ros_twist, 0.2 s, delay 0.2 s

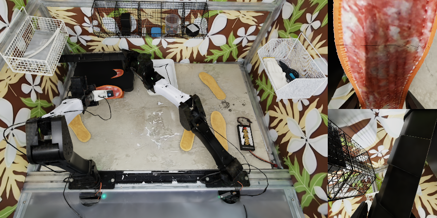R 577 190 221, 72 69 2, -27 31 -91, 40. L 414 347 105, 70 7 -71, -70 -10 -71, 57. Camera -147 8 871, 52 -3 -85, -2 -100 2

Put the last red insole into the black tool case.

right_twist: {linear: {x: 0.000, y: 0.000, z: 0.000}, angular: {x: 0.00, y: 0.00, z: 0.00}}
right_gripper: {position: 0.036}
left_twist: {linear: {x: 0.084, y: 0.002, z: -0.008}, angular: {x: 0.01, y: -0.03, z: -0.05}}
left_gripper: {position: 0.054}
